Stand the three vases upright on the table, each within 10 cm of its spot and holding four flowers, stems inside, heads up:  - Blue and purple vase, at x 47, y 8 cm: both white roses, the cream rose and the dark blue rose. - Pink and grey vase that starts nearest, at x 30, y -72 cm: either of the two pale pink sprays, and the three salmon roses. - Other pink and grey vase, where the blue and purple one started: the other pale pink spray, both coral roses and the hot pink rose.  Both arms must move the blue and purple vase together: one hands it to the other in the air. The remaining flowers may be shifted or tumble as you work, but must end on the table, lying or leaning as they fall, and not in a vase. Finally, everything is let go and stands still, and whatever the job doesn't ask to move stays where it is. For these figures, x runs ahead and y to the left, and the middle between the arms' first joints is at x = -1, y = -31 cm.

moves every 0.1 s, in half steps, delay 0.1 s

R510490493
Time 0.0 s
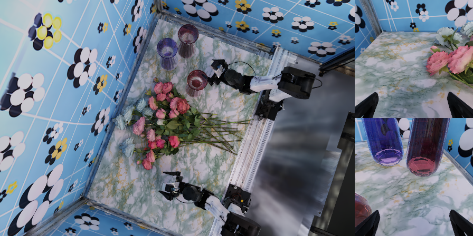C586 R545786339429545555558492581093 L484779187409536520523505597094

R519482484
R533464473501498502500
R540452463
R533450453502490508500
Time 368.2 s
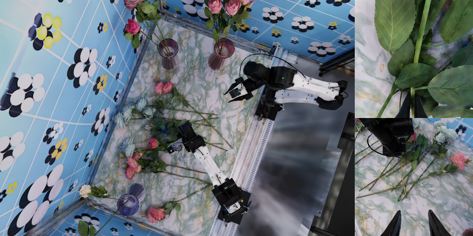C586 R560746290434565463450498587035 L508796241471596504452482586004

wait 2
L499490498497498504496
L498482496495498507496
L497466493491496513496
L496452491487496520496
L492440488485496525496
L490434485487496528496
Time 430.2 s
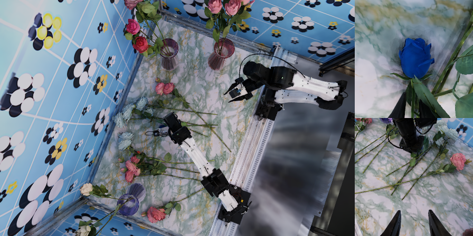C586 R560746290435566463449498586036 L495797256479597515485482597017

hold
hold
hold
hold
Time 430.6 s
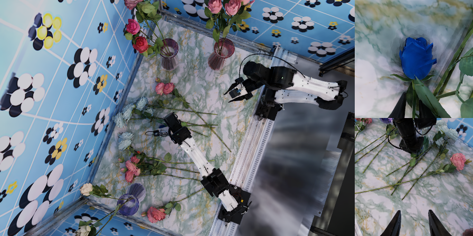C586 R560746290435566463449498586036 L495797256479597515485482597017

L500498500500500500484
L500498500500500500484
L500498500500500500495
hold
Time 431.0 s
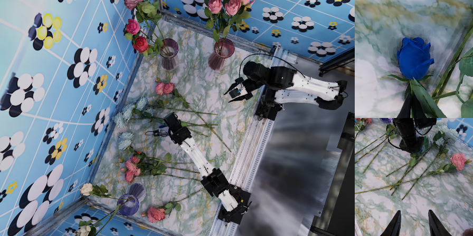C586 R560746290435566463449498586036 L495797256479597515485482597002

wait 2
L497490499499500503499
L495480498498500505499
L486466494498498510499
L477452493498498514499
L452438492499496521499
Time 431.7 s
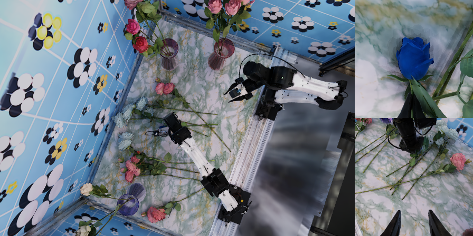C586 R560746290435566463449498586036 L495797256478597514485483597001

L429426492499496525499
L411420490500496527499
L406428485499496525500
L434456483495498518500
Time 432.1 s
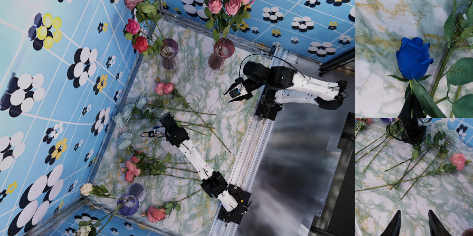C586 R560746290435566463449498586036 L485788255468594514485480597001

L436464478494496519500
L433456477495496522500
L413430476502494532500
L399412471508492539500
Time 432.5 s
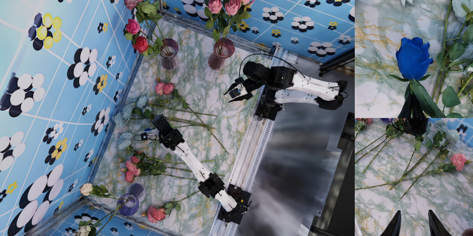C586 R560746290435566463449498586036 L475783252460591512485481597001

L393400467510492544500
L392382470516492550500
L403362469517492554500
L433374481516494546500
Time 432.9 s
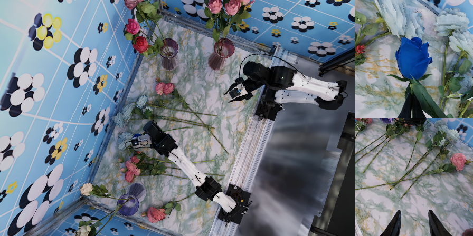C586 R560746290435566463449498586036 L462778246448585511484478596001

L439366479517492545499
L459360475516494541499
L475352463512494539499
L489350459509494533499
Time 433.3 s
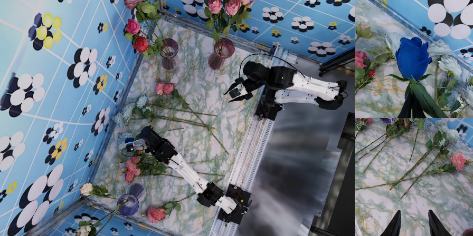C586 R560746290435566463449498586036 L455767241435575512485472595002

L498350463510494531499
L499384476510496524499
L499422485506496517499
L496450491504496513499
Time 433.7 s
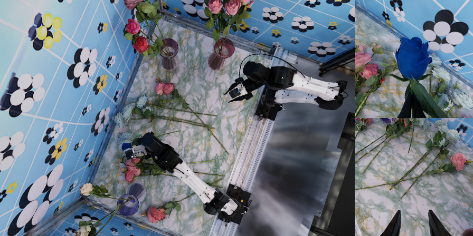C586 R560746290435566463449498586036 L455752237428568513486468594002

L496460495505498511499
L496460495505498511499
L496460497505498511499
L496458497505498511499
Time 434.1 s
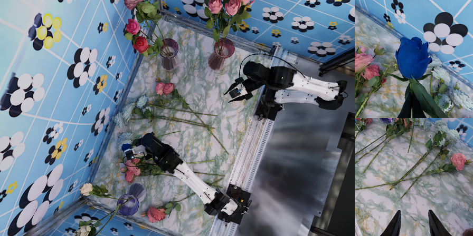C586 R560746290435566463449498586036 L455751236428568512486469594002

L496460497506498508499
L499468498505500506499
L500482500
L498494501
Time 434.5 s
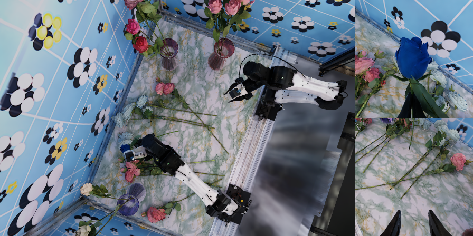C586 R560746290435566463449498586036 L454746236425565513487466593002

hold
L500506500
L500506500
L501506502
L501506502
L501506502
L501506502
L501506502
L501506502
L498480492496502506499
L495454480494502514499
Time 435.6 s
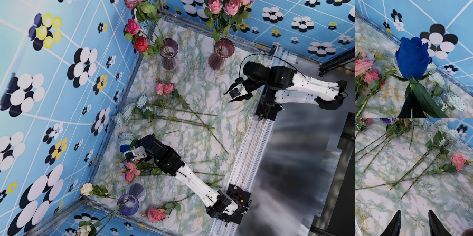C586 R560746290435566463449498586036 L454745235424564513487466593002

L491412464491504527499
L488370448490504538499
L486338440490504547499
L486326438488504553499
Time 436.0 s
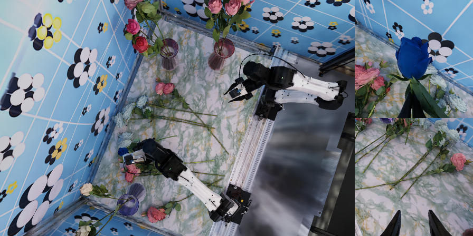C586 R560746290435566463449498586036 L453736231419558512493470595002

L484332439486504554499
L485346443484506550499
L485352445482506549499
L485352445482506549499
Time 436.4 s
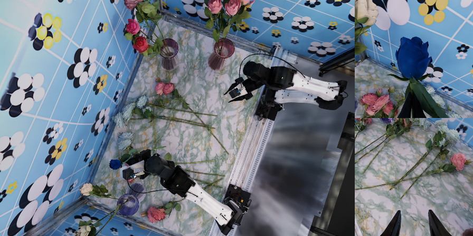C586 R560746290435566463449498586036 L452711221408536512502474597002

L488346448482508551499
L489338450485510552499
L493328453486512554499
L496318455489514554499
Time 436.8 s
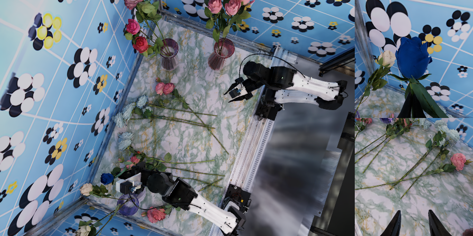C586 R560746290435566463449498586036 L448693211402518509507486599002

L506358475491514542499
L508376465493514537499
L503396456493514532499
L497418435494512525499
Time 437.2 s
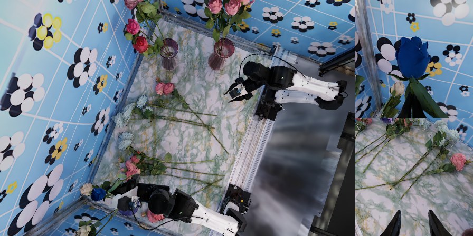C586 R560746290435566463449498586036 L447675203401500511511493599002

L496430424499510521499
L504444436502512517499
L507454441503514514499
L505464442502516513499
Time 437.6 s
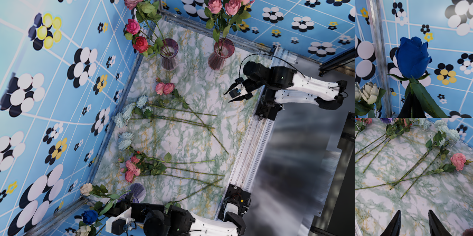C586 R560746290435566463449498586036 L443669188401495510510496599002

L501478448503514510499
L500492458502514508499
L499500476503514505499
L501500484503514507499
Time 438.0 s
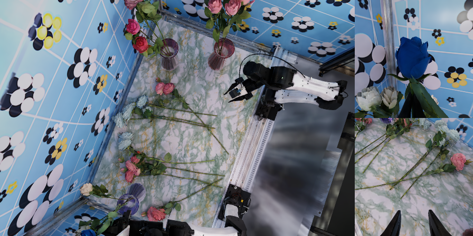C586 R560746290435566463449498586036 L442668176401494511511496599002

L505492487504514509499
L510484493504512509499
L512478497505512511499
L513478500505510511499
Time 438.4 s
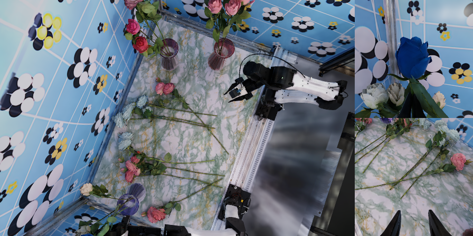C586 R560746290435566463449498586036 L440671171401495512512497599002

L511482499504510509499
L509486496504508509499
L509486496504508509499
L508488498504508509499
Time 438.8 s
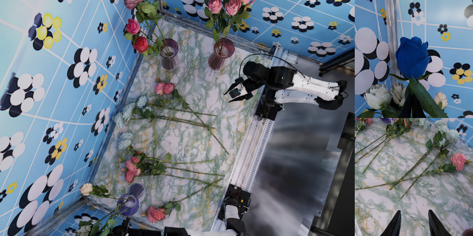C586 R560746290435566463449498586036 L440672169401494513513497599002

L511482504504508509499
L511478508504508509499
L514476511504508509499
L513476509504508509499
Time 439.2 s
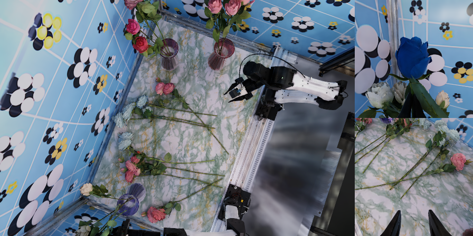C586 R560746290435566463449498586036 L440673168401494513513497599002

L513476509504508509499
L512478510503508507499
L511480508503506507499
L507488505503504505499
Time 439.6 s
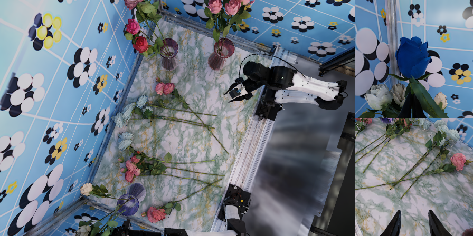C586 R560746290435566463449498586036 L441671169401492515515496599002

L504494503
hold
L497504499
L497506499
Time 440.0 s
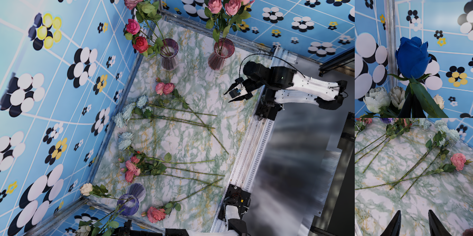C586 R560746290435566463449498586036 L442669169402489517517495598002

L497506499
L497506499
L497504499
L497504499
L497504499
hold
L497504499
L497516499
L497528499
L496550500499500498499
L498554501500500500499
L501556502499500503499
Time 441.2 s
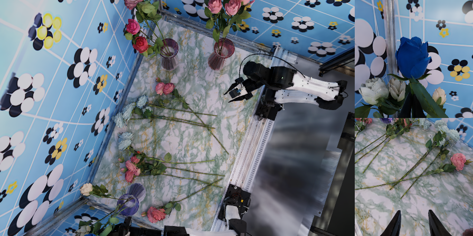C586 R560746290435566463449498586036 L440678169402494517517495598002

L501554502500500504499
L504524503500500509499
L504522503500500509499
L504526503498500510499
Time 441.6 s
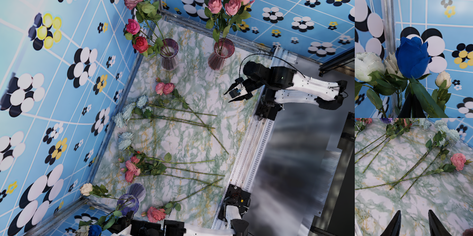C586 R560746290435566463449498586036 L439692169401498517517495598002

L504522503499498507499
L504534505497500504499
L504542505497500504499
L504538505
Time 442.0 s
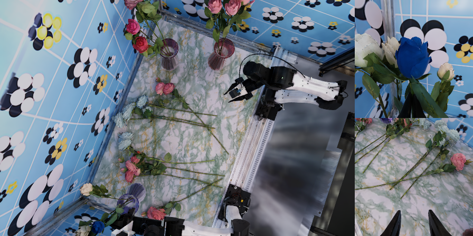C586 R560746290435566463449498586036 L439700169401499517517495598002

L504546505496500502499
L504546505496500502499
L504540505
L503548505496500500499
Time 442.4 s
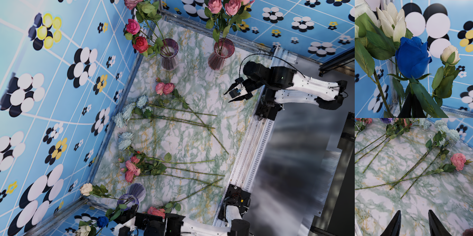C586 R560746290435566463449498586036 L439712169401503517517494598002

L501546506
L501544506495500503499
L498546505
L495540507496500500499
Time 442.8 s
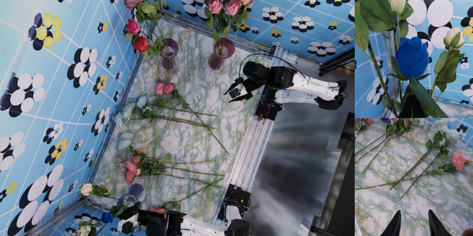C586 R560746290435566463449498586036 L440720169402504517517495598002

L494540505
L492534506
L492538506
L490534507
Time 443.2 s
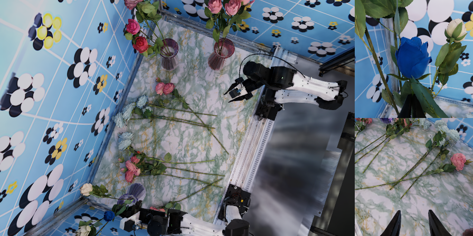C586 R560746290435566463449498586036 L441724169401504517517496599002

L492536506
L492536506
L492534506
L492534506
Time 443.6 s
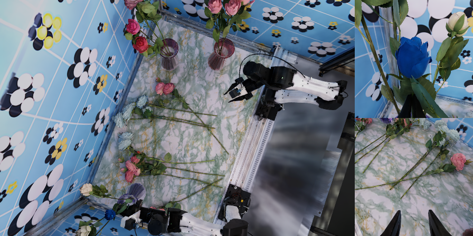C586 R560746290435566463449498586036 L441727169401504517517496599002

L492532506
L492528506
L492522506
L492518506497500499535
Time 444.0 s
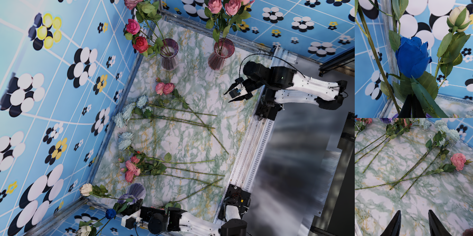C586 R560746290435566463449498586036 L441729169401504517517496599002

L493518508497500499535
L494518505498500496524
L497514504
L499508503
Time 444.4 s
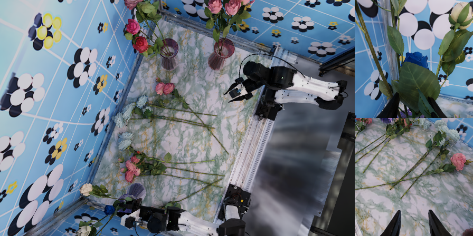C586 R560746290435566463449498586036 L440730169401504517516496599035

L501504502
L500504500
L500504500
L500504500
L500504500
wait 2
